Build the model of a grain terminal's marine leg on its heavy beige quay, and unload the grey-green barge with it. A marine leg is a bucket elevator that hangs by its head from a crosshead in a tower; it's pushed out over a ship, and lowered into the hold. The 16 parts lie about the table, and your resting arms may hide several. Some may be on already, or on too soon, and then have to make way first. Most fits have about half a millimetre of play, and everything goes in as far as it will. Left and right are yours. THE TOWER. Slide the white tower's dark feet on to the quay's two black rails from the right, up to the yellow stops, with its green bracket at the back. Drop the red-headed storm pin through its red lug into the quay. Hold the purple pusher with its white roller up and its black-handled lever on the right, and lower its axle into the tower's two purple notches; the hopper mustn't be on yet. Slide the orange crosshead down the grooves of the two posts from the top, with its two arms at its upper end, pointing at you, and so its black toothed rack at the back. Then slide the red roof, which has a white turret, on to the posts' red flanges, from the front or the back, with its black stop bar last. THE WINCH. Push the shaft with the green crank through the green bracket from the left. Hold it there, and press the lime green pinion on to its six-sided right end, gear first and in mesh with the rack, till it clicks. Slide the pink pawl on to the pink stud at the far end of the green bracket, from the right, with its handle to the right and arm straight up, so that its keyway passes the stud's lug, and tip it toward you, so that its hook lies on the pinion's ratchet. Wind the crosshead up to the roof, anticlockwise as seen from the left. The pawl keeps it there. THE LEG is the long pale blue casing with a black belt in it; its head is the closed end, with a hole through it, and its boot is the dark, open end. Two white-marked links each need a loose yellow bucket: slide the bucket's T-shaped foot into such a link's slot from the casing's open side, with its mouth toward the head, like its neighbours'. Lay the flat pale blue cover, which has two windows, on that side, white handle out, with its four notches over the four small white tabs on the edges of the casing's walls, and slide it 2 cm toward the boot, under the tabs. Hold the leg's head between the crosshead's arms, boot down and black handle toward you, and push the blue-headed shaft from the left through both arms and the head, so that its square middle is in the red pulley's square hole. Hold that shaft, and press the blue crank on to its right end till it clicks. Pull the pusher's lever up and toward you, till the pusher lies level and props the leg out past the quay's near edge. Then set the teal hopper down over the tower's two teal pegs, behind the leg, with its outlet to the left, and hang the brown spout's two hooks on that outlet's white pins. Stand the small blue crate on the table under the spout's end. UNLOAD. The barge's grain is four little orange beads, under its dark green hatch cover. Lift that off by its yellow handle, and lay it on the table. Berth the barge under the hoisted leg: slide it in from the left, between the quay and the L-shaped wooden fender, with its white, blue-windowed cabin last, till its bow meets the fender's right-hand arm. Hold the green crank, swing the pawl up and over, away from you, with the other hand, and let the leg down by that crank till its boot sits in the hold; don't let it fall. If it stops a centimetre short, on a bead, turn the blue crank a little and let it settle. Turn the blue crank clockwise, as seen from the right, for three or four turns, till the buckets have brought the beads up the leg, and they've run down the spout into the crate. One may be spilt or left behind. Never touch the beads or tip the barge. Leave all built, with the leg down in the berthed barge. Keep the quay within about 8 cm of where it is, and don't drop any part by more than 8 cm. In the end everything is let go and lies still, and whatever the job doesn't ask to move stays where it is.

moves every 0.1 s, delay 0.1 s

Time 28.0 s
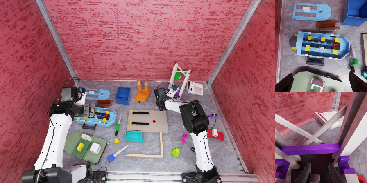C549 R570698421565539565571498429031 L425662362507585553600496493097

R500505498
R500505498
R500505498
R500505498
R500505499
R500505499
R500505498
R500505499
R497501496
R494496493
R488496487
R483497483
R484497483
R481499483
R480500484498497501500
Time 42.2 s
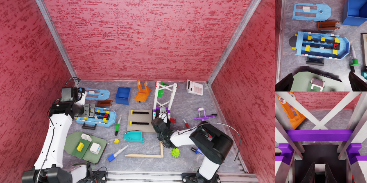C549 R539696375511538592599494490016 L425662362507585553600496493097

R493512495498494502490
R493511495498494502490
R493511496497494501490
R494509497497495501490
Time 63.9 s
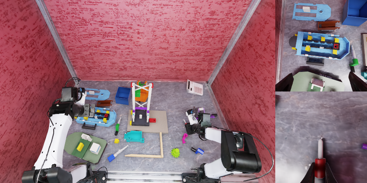C549 R585713366485580558596498528017 L425662362507585553600496493097

hold
hold
R500486500
R500472500
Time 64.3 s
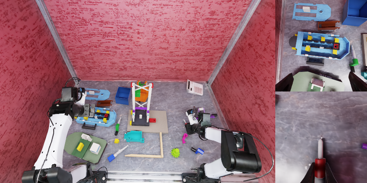C549 R585713366485580558596498528017 L425662362507585553600496493097

R494465500497504503490
R487463503496507505490
R479474502490512509490
R475485497484516511490
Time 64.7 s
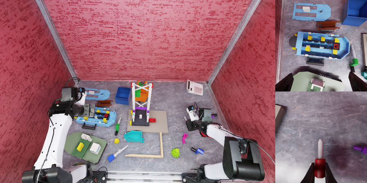C549 R585704367486581557596498526017 L425662362507585553600496493097

R475489495482520512490
R476492495480522513490
R476494494479523513490
R476493495479523513490
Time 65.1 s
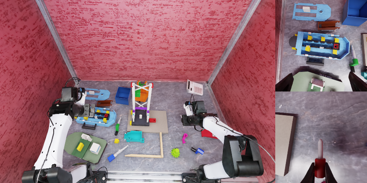C549 R575699370484588544599513511017 L425662362507585553600496493097

R475492495480523513490
R474491495480523513490
R474491494480523513490
R472491494479522513490
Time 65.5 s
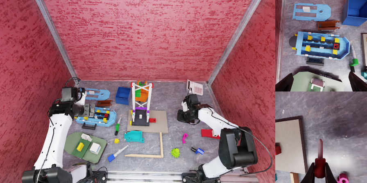C549 R569696371482593531597523489017 L425662362507585553600496493097

R471490494479522514490
R470490494479521514490
R470489493479521514490
R469489493479521514490
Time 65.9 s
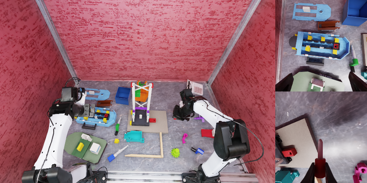C549 R562693373476595518590529466017 L425662362507585553600496493097

R468489493478521514490
R468489493478521514490
R468488493478521514490
R468488492478521514490
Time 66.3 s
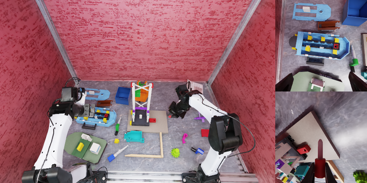C549 R555691374468594508580531448017 L425662362507585553600496493097

R468487493478521514490
R467486494477521514490
R468488495477521514490
R469490496477521514490
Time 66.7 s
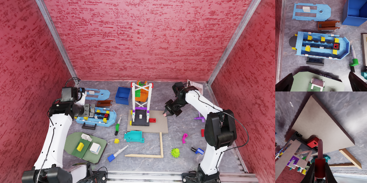C549 R547688375457590498562528427017 L425662362507585553600496493097

R471495496477520514490
R472498498476520514490
R474500499478519513490
R476500501479518512490
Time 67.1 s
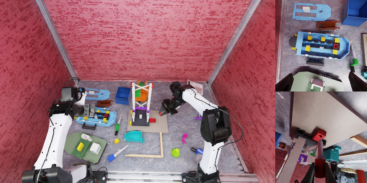C549 R541689375446583490545519412017 L425662362507585553600496493097

R479499501483515510490
R482498502486513509490
R484498502489510508490
R486499502491509508490
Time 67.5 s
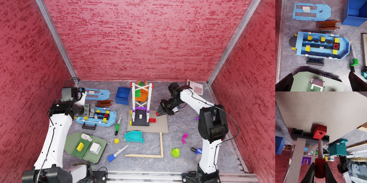C549 R537691375439578486532508406017 L425662362507585553600496493097

R488503501493506506490
R491507499494504505490
R493511497494502504490
R494513495494502503490
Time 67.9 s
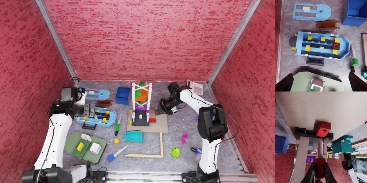C549 R535691377435575488525506403017 L425662362507585553600496493097

R495513495495502503490
R495513494495501503490
R495510495496501503490
R495507495496501503490
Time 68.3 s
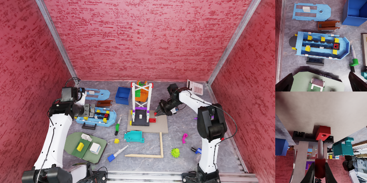C549 R535695377435575488524505403017 L425662362507585553600496493097

R495505494496501503490
R495503494496501503490
R495503494495501503490
R496503494495501503490
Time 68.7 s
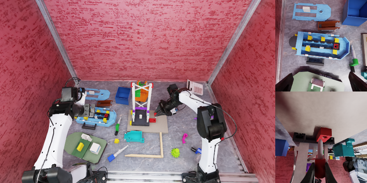C549 R535695377434574488524505403017 L425662362507585553600496493097

R496502494496500502490
R498502496497500501490
R499501498
hold
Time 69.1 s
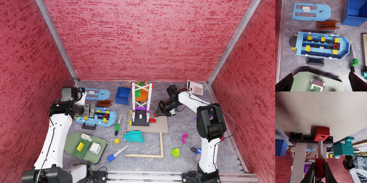C549 R534696376433573486524503403017 L425662362507585553600496493097

hold
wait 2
R499497498499500502490
R498493497498499505490
R498493497499499504490
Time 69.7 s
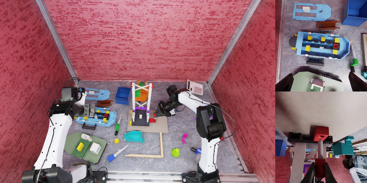C549 R533696375432572485524502403017 L425662362507585553600496493097

R499495498499499503490
R499500500
R500503501
R500506501
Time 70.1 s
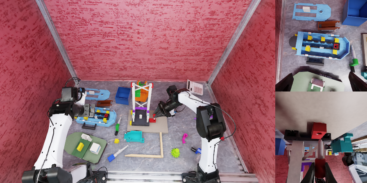C549 R532695374430570483524500403017 L425662362507585553600496493097

R500508502
R500506502
R500504503503500501490
R501501503503500501490
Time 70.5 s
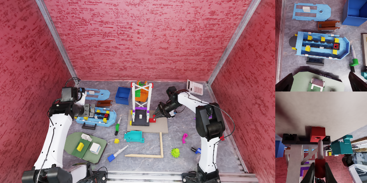C549 R533698374430569482524499403017 L425662362507585553600496493097

R500499503503500501490
R501498503
R501498503
R501498502
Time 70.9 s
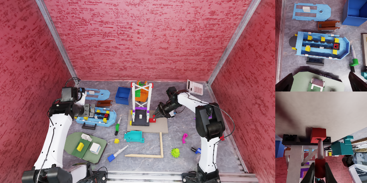C549 R532698374430569483524500403017 L425662362507585553600496493097

R500498502
R500498501
R501498501
R501498501
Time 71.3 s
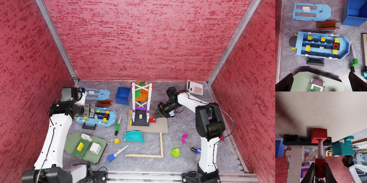C549 R532698374430569483524501403017 L425662362507585553600496493097

R501498501
R501498500
R501498501
R501498501
R501498501
R500498500
R500498501
R500498500
R500498500
R500498500
R500498500
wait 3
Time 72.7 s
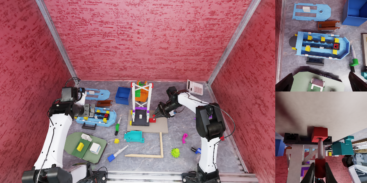C549 R532698374429569484524502403017 L425662362507585553600496493097

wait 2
R501500501
R502500502
R502500502
R502500502
R501501501
R500503501
R500504501
R500505501
R500508501
R500510501
R500513501
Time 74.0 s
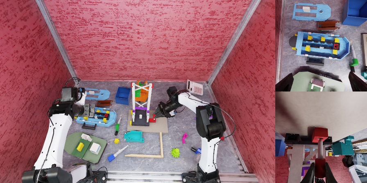C549 R533698375429569484524502403017 L425662362507585553600496493097

R500516500
R501516499
R501517500
R500519500
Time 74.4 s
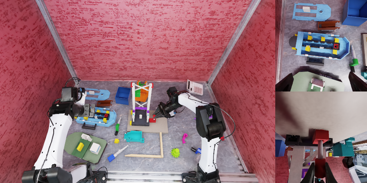C549 R533699375429569485524503403017 L425662362507585553600496493097

R500519500
R500521500
R500522501
R500522501
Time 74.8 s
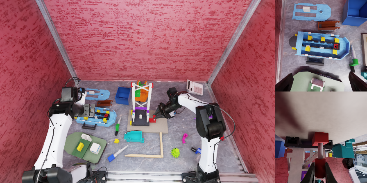C549 R533700375429569485524504403017 L425662362507585553600496493097

R500520501
R499518500
R499517500
R499516500
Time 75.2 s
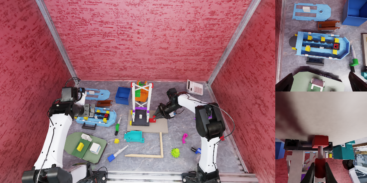C549 R533701375429569485524503403017 L425662362507585553600496493097

R499516500
R500516500
R500500500500500500490
R500500500500500500490
hold
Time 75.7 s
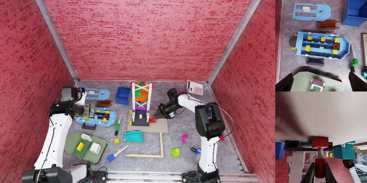C549 R533702375428568485523502403017 L425662362507585553600496493097

hold
R499493500
R499486500
R499478500
R499472500
R499472500
R499473499
R498476500
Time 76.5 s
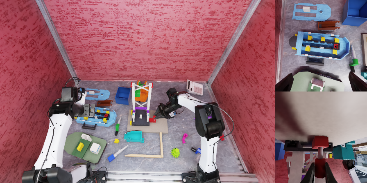C549 R533701375430570484524502403017 L425662362507585553600496493097

R498479500501500502490
R498479500
R498482500501499501490
R498485500
R498485500
R498485500
R498485500
R498485500
R498485500
R498485500
R498485500
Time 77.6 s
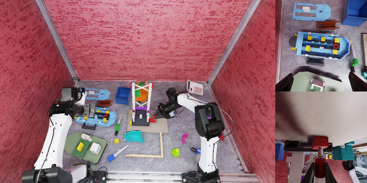C549 R533701375432571484524502403017 L425662362507585553600496493097

R498486500500500503490
R497486500500500504490
R498486500500500504490
R498486500499501504490
